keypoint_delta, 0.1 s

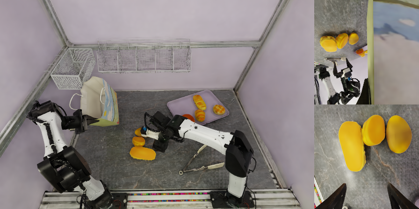R -1 766 367, -33 94 9, 26 0 96, 73. L -301 627 420, 65 60 47, -25 -42 87, 2. Camera 881, 0 77 64, 100 0 0

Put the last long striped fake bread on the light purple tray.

R487500487505502493499501503 L500500500501502496499498504
